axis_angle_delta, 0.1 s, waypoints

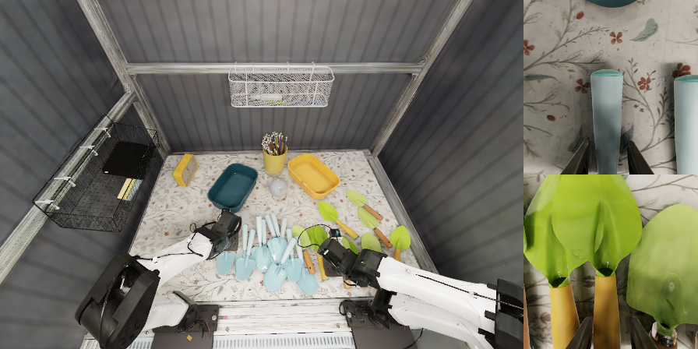R 156 -197 24, 38 -1 -93, 0 -100 1, 37. L 250 195 18, 38 -1 -92, -4 -100 0, 36. Camera -49 60 799, 63 -1 -78, -2 -100 -1

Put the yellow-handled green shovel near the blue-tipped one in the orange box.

right position: -0.1 0.3 -0.1; rotation: 0.48 0.38 0.79 1.1; gripper: 3.5
left position: 0.3 0.1 0.1; rotation: 0.17 -0.73 0.66 0.5; gripper: 3.5
